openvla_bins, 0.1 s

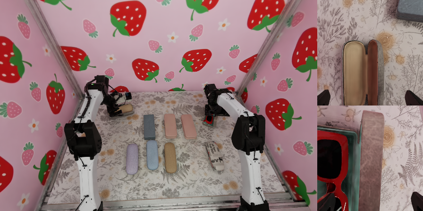R 372 54 939, 46 40 79, 86 1 -51, 95. L -230 12 898, 29 34 89, 29 86 -42, 95. Camera 805, 2 -65 -76

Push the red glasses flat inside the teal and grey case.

125 132 126 126 126 132 253 128 128 128 128 128 128 253
